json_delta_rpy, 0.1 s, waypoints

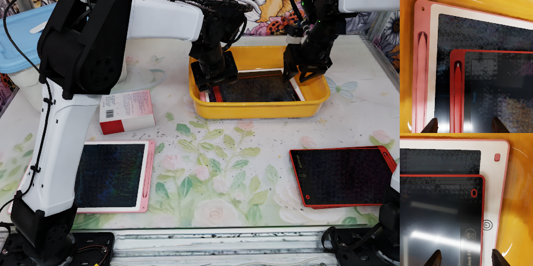R 432 -215 60, 20 18 -96, 14 -98 -15, 49. L 408 -12 57, 35 -19 -92, 14 -96 26, 51. Camera -196 42 547, 67 0 -75, -1 -100 -1

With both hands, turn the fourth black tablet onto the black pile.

{"right": {"position": {"x": 2.7, "y": -0.2, "z": -29.3}, "rotation": {"roll": 0.4, "pitch": 0.8, "yaw": 0.2}, "grip": 0.54}, "left": {"position": {"x": -0.8, "y": -1.4, "z": -20.3}, "rotation": {"roll": -0.8, "pitch": -0.7, "yaw": -0.3}, "grip": 0.54}}
